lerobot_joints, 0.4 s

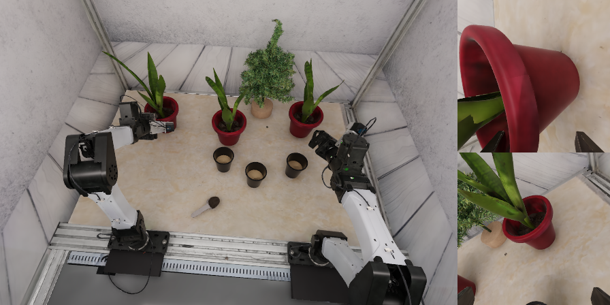R joints -1 53 35 -8 0 30, 328 -312 225, 90 -3 -43, -24 -86 -45, 96. L joints 9 99 54 2 15 94, 450 338 104, 74 -14 -66, -67 -5 -74, 54. Camera -174 -5 881, 55 3 -84, 7 -100 1
{"right_j1.pos": -1.3, "right_j2.pos": 52.8, "right_j3.pos": 35.2, "right_j4.pos": -8.0, "right_j5.pos": 0.1, "right_j6.pos": 29.7, "right_grip.pos": 100, "left_j1.pos": 9.4, "left_j2.pos": 99.5, "left_j3.pos": 54.1, "left_j4.pos": 1.8, "left_j5.pos": 14.6, "left_j6.pos": 93.7, "left_grip.pos": 57}

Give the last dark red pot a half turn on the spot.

{"right_j1.pos": -1.3, "right_j2.pos": 52.8, "right_j3.pos": 35.2, "right_j4.pos": -8.0, "right_j5.pos": 0.1, "right_j6.pos": 29.7, "right_grip.pos": 100, "left_j1.pos": 13.6, "left_j2.pos": 104.3, "left_j3.pos": 59.3, "left_j4.pos": -0.3, "left_j5.pos": 28.0, "left_j6.pos": 105.7, "left_grip.pos": 56}
